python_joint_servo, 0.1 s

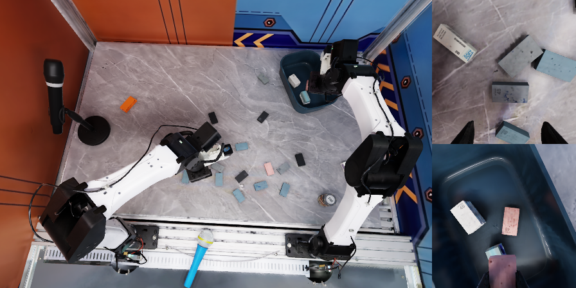R joints 0 126 108 -45 0 3, 535 -309 98, 45 0 -89, -6 -100 -2, 23. L joints -43 96 65 -50 3 25, 233 80 64, 8 -13 -99, -93 -37 -2, 61. Camera 67 18 818, 31 2 -95, 5 -100 0
right.servo_j([-0.003, 2.207, 1.884, -0.791, -0.002, 0.053])
right.gripper.move(0.023)
left.servo_j([-0.745, 1.682, 1.131, -0.872, 0.046, 0.440])
left.gripper.move(0.061)

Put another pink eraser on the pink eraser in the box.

right.servo_j([-0.004, 2.275, 1.939, -0.735, 0.084, 0.172])
right.gripper.move(0.012)
left.servo_j([-0.751, 1.681, 1.147, -0.866, 0.071, 0.446])
